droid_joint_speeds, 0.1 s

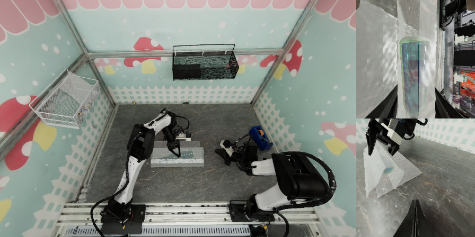R joints -4 94 18 36 -51 -32, 301 -191 45, 52 75 -41, 82 -57 -1, 0. L joints -27 143 117 -94 41 65, 290 42 47, -63 -42 -65, -72 0 70, 54. Camera -58 45 796, 63 0 -77, -1 -100 0

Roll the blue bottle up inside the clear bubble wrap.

[0.00, 0.00, 0.00, 0.00, 0.00, 0.00, 1.00, 0.00, 0.00, 0.02, -0.01, 0.00, 0.01, 0.55]
